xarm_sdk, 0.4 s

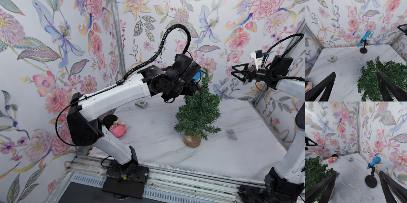R 470 -189 379, 34 94 0, 94 -34 -3, 94. L 252 115 381, 92 -10 -39, -10 -99 2, 93. Camera -261 136 653, 79 14 -59, 18 -98 0
right.set_servo_cartesian([469.5, -188.9, 378.7, -94.2, -88.2, -15.5])
right.set_gripper_position(850)
left.set_servo_cartesian([252.1, 115.2, 380.6, 177.0, -67.3, -3.1])
left.set_gripper_position(843)

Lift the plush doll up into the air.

right.set_servo_cartesian([469.3, -188.8, 378.7, -95.9, -88.1, -13.8])
left.set_servo_cartesian([252.1, 175.8, 378.6, 177.6, -62.9, 5.4])
left.set_gripper_position(847)
